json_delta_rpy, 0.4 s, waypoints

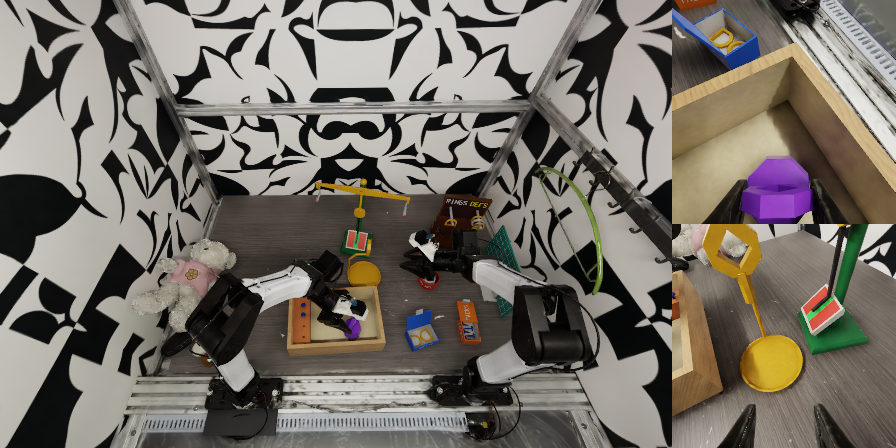R 341 -161 136, 34 82 -46, 91 -41 -7, 37. L 164 14 83, -36 -64 -68, -88 47 2, 40. Camera -123 63 903, 62 -1 -78, -1 -100 0

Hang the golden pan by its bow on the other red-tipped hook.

{"right": {"position": {"x": 10.7, "y": 75.8, "z": 20.8}, "rotation": {"roll": 9.5, "pitch": -9.1, "yaw": 14.1}, "grip": 0.40}, "left": {"grip": 0.36}}
